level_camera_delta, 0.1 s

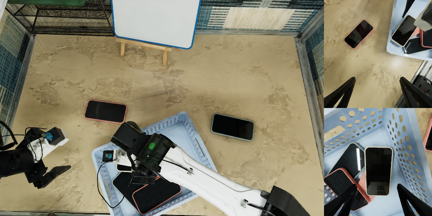R -67 683 61, -23 97 1, 2 0 100, 90. L -299 615 74, 41 87 26, 55 -1 -83, 93. Camera 756, -1 95 32, 100 1 0

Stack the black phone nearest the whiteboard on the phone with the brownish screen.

R497529501500501501501 L500500500500500500501
